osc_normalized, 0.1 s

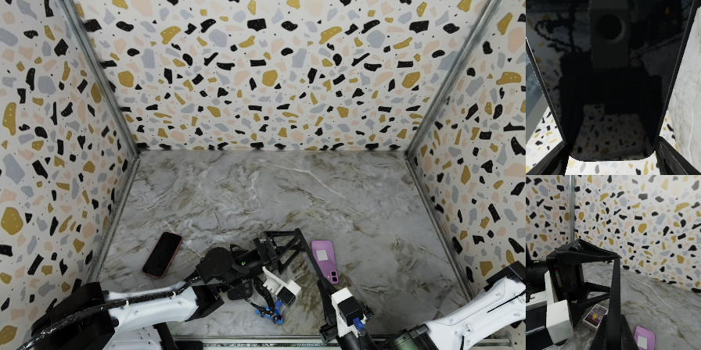R 78 -73 293, 92 39 2, 38 -91 15, 9. L 184 -23 274, 40 -90 15, 9 -13 -99, 74. Camera -138 62 889, 65 -1 -76, 0 -100 1

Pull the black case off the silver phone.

[0.000, 0.000, 0.000, 0.000, 0.000, 0.000, 1.00, 0.009, -0.016, 0.000, 0.001, 0.001, -0.014, -0.18]
